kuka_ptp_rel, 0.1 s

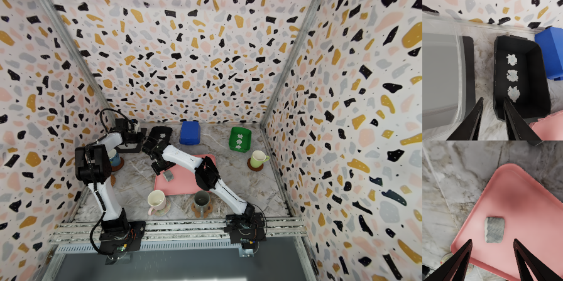R joints 57 145 140 -77 3 23, 292 128 75, 15 10 -98, 56 -83 0, 68. L joints 4 117 86 -23 17 2, 519 296 96, 59 -26 -76, -13 -97 23, 32. Camera -180 -62 891, 64 -9 -76, -8 -100 5

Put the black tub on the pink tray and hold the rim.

R: PTP_REL {A1 0.02, A2 -0.12, A3 -0.22, A4 0.21, A5 -0.06, A6 0.02}
R: GRIP(69.5)
L: PTP_REL {A1 0.05, A2 0.08, A3 0.31, A4 -0.22, A5 0.17, A6 0.02}
L: GRIP(32.4)
